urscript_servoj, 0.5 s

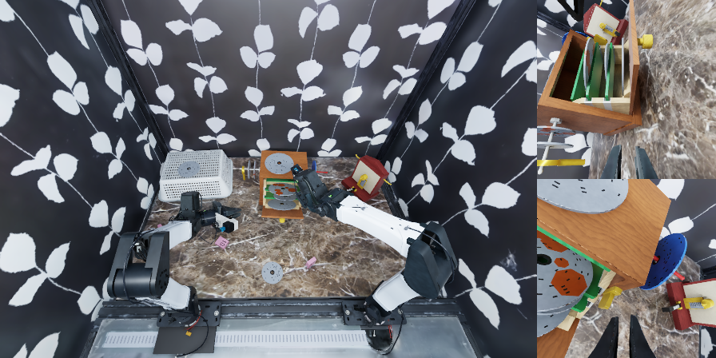R joints 39 90 70 -25 33 -7, 382 -110 200, 78 -6 -62, 30 -83 47, 12. L joints 1 86 35 9 59 98, 319 165 126, 39 -86 -33, -59 4 -81, 13. Camera -122 56 856, 64 -1 -77, -1 -100 1
servoj([0.6797, 1.5793, 1.2192, -0.4442, 0.5787, -0.1198]) # right
rq_move(222) # right
servoj([0.0202, 1.4994, 0.6163, 0.1607, 1.0377, 1.7149]) # left
rq_move(220) # left

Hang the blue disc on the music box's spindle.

servoj([0.4821, 1.5522, 1.3098, -0.5104, 0.3955, 0.3211]) # right
rq_move(224) # right
rq_move(221) # left
